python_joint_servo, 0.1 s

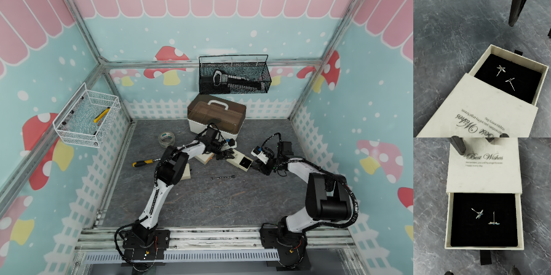R joints -4 90 48 -23 -37 -51, 336 -234 66, 38 56 -74, 82 -58 -1, 36. L joints -33 141 105 -14 52 44, 411 -114 50, -9 -87 -48, -99 10 -1, 26. Camera -124 46 887, 62 -1 -78, -1 -100 1
right.servo_j([-0.074, 1.569, 0.831, -0.402, -0.642, -0.896])
right.gripper.move(0.036)
left.servo_j([-0.575, 2.454, 1.828, -0.242, 0.908, 0.761])
left.gripper.move(0.026)

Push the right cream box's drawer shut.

right.servo_j([-0.081, 1.656, 0.760, -0.252, -0.645, -0.904])
right.gripper.move(0.033)
left.servo_j([-0.571, 2.463, 1.830, -0.278, 0.891, 0.769])
left.gripper.move(0.027)
